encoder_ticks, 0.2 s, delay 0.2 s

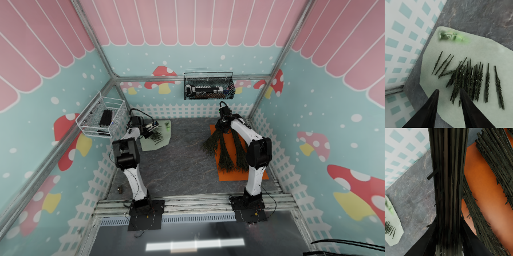R joints 15 115 103 -51 4 44, 481 -194 153, 46 5 -89, -46 -84 -28, 36. L joints 11 120 90 -25 22 68, 528 349 83, 59 -26 -76, -75 -52 -40, 39. Camera -126 55 884, 65 -4 -76, -5 -100 2
2214,3353,3225,1466,2088,2554,36,2175,3416,3072,1761,2298,2819,39

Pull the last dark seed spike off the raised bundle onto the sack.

2163,3297,3090,1440,2026,2234,0,2175,3416,3072,1761,2298,2819,39
